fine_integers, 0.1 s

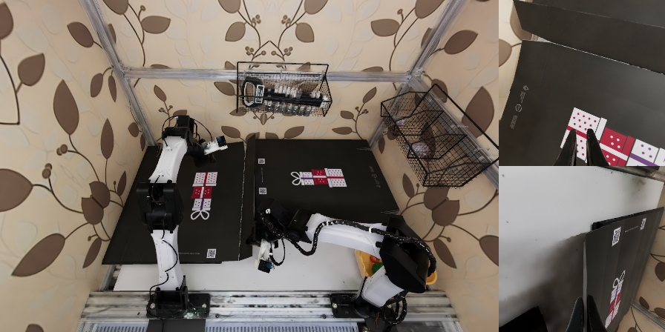R 182 70 102, 2 64 -77, 3 77 64, 2. L 496 220 182, 32 -48 -82, -93 -30 -19, 9. Camera -123 79 885, 64 -1 -77, -1 -100 1
18230,7004,10211,474,29439,10709,168,49581,22006,18208,22387,-17294,8487,855

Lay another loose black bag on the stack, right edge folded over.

18989,10153,10082,-276,29326,11542,0,49581,22006,18209,22384,-17294,8488,816
